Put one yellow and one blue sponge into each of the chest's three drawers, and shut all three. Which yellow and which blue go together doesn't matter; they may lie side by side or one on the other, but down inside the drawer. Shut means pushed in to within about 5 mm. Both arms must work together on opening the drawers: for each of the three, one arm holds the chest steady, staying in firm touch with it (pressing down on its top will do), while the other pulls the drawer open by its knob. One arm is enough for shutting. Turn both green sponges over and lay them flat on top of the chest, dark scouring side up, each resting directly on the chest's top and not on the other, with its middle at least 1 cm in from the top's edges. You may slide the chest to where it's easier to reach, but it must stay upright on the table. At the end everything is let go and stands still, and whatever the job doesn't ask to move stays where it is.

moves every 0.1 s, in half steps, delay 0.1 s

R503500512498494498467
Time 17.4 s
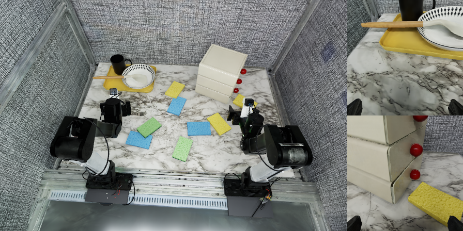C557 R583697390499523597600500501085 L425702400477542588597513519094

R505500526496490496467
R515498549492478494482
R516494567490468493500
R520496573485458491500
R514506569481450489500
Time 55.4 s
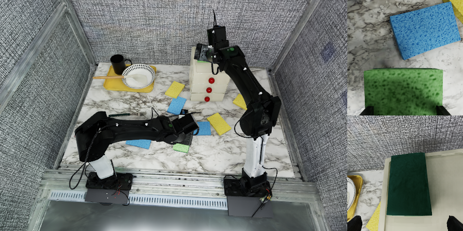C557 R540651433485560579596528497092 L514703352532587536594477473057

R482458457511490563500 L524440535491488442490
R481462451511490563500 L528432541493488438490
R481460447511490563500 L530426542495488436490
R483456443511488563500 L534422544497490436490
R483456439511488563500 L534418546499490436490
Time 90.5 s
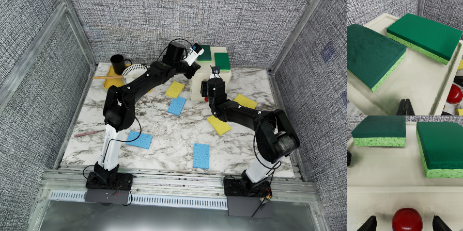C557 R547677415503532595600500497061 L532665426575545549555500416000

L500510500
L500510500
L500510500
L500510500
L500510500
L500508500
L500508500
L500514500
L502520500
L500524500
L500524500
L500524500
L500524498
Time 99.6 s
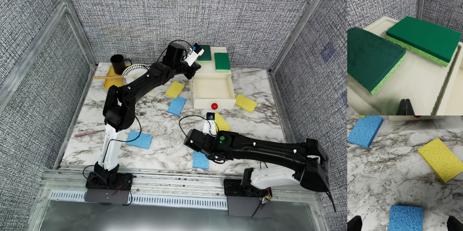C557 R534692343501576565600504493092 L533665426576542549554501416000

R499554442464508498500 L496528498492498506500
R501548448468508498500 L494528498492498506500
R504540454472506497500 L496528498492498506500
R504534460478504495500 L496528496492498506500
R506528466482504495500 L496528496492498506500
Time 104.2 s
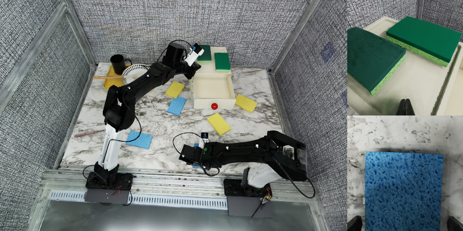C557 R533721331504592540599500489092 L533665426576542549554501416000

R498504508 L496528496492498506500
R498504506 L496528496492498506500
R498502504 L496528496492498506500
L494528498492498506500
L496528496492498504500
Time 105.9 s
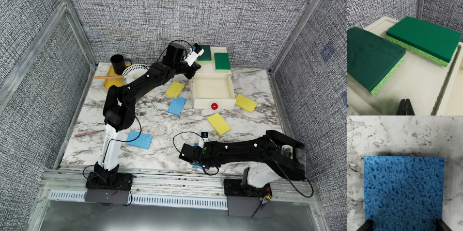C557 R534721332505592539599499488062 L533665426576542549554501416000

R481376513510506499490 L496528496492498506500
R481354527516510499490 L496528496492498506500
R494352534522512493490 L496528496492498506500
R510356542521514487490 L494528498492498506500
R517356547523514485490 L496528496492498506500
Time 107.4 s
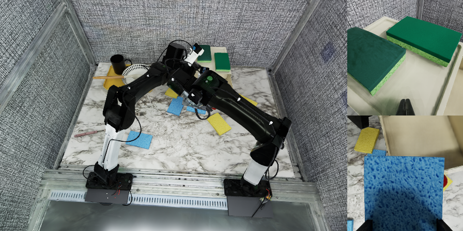C557 R527653371516582556596499473062 L533665426576542549554501416000

R522474543495490490490 L494528498492498506500
R527478551494488494490 L494528498492498506500
R532474568494490496490 L496528496492498506500
R521480551496490498490 L498528496492498506500
R522496545492486498490 L496528496492498506500
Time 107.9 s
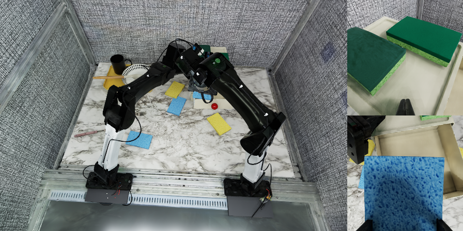C557 R534649384517583554597495476062 L533665426576542549554501416000

R530506544488482499490 L496528496492498506500
R537506556488480501490 L496528496492498504500
R541522558486478507490 L496528496492498506500
R535540548483472511490 L496528496492498506500
R518540533487472513490 L496528496492498506500
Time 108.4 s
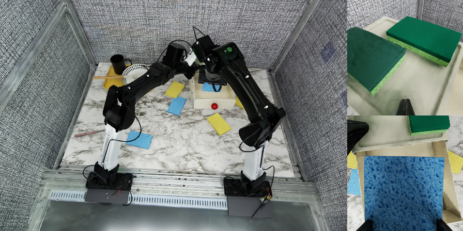C557 R544655393514588544598493483062 L533665426576542549554501416000

R505546524491474515490 L496528496492498506500
R495548518497476516490 L496528496492498506500
R493532512503480518490 L496528496492498506500
R489524517511486517490 L494528498492498506500
R485514521519490515490 L494528498492498506500
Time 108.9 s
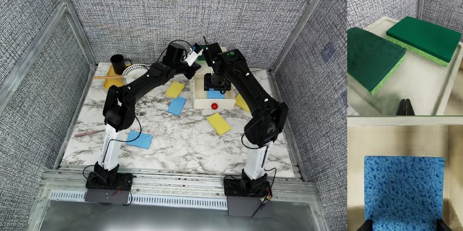C557 R549672394507595532600495494062 L533665426576542549554501416000

R483502519519494513490 L496528496492498506500
R481500521519496511490 L498528496492498506500
R483496523519498511490 L496528496492498506500
R487498519517498509490 L496528496492498506500
R489494515517498509490 L496528496492498506500
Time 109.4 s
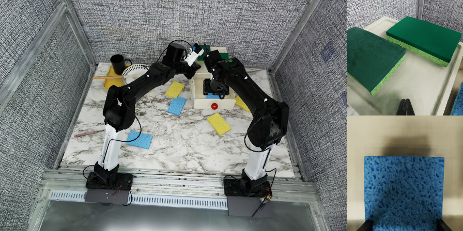C557 R548680395505594533600496496062 L533665426576542549554501416000

R489488515517498509490 L496528496492498506500
R491484515517498509490 L496528496492498504500
R491482513514498507490 L496528496492498506500
R491486513512498507490 L496528496492498506500
R491490511510498507490 L496528496492498506500
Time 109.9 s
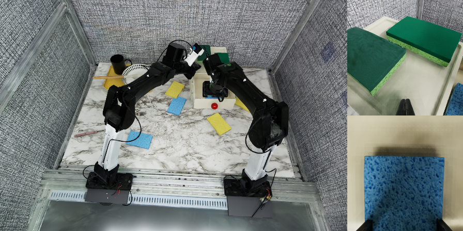C557 R548683397503593536600498496062 L533665426576542549554501416000

R492494506508498506490 L496528496492498506500
R492494504506498506490 L496528496492498504500
R492492500506498504490 L496528496492498506500
R492492498504498504490 L496528496492498506500
R492490496 L496528496492498506500
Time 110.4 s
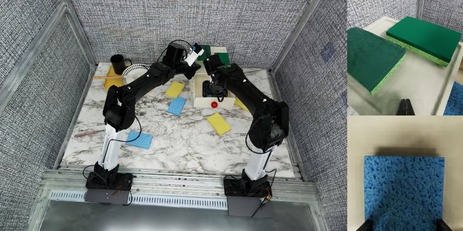C557 R547683398503592539600499495062 L533665426576542549554501416000

R494490494 L494528498492498506500
R494490494 L496528498492498506500
R494490496 L496528496492498506500
R494490496 L496528496492498506500
R496492498 L496528496492498506500
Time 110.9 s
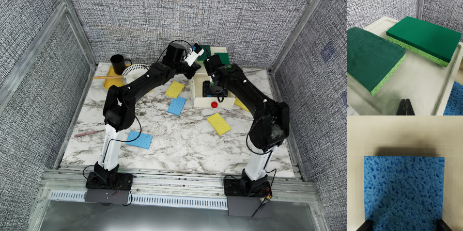C557 R547683398502592539600500496062 L533665426576542549554501416000

R498492498 L496528496492498506500
R500494498 L496528496492498504500
R500494500 L496528496492498504500
R500496502 L496528496492498506500
R500496502 L496528496492498506500
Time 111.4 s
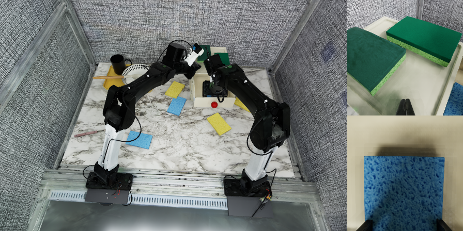C557 R547683398501592539600501496062 L533665426576542549554501416000

L496528496492498506500
L496528496492498506500
L496528496492498506500
L496528496492498506500
L496528496492498504500
L496528496492498506500
L496528496492498506500
L496528496492498506500
R500496502502500500523 L496528496492498506500
R500496502502500500523 L496528496492498506500
R500498502502500500520 L496528496492498504500
L496528496492498506500
L496528496492498506500
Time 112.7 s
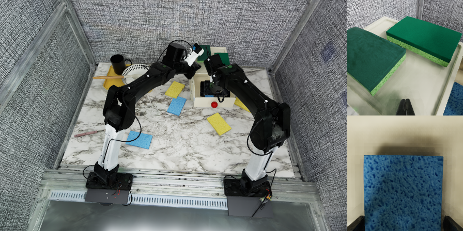C557 R547682398501592539600500496083 L533665426576542549554501416000

L496528496492498506500
R498480500 L496528498492498506500
R500460498 L496528496492498506500
R500422494 L496528496492498506500
R501398486 L496528496492498506500
R509404472496498498500 L494528498492498504500
R518430457490496495500 L496528496492498504500
R535474434485492491500 L496528496492498506500
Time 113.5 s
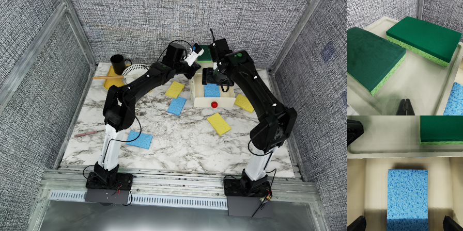C557 R547659398498588548600504497083 L533665426576542549554501416000

R546488421487488491500 L496528496492498506500
R552486417494486492500 L496528496492498506500
R554490419500482496500 L496528496492498506500
R554504425502482498500 L496528496492498506500
R552520429502478500500 L496528496492498506500
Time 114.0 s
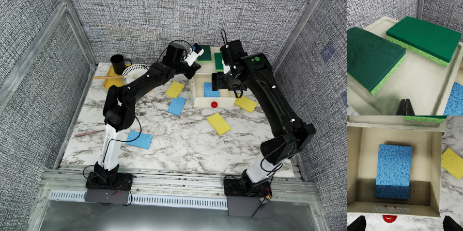C557 R557654381498588547600500505083 L533665426576542549554501416000

R528518462502482502500 L496528496492498506500
R522530471506478504500 L496528496492498506500
R521544473508476506500 L496528496492498506500
R526558465508474506500 L496528496492498504500
R521558473514472507500 L496528496492498504500
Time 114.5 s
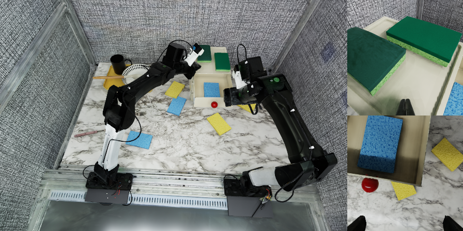C557 R566660368494587548599499515083 L533665426576542549554501416000

R509562489520468509500 L496528496492498506500
R504568500519468509500 L496528496492498506500
R497574514520468507500 L496528496492498506500
R489574525522468507500 L496528496492498506500
R487578529524470507500 L496528496492498506500
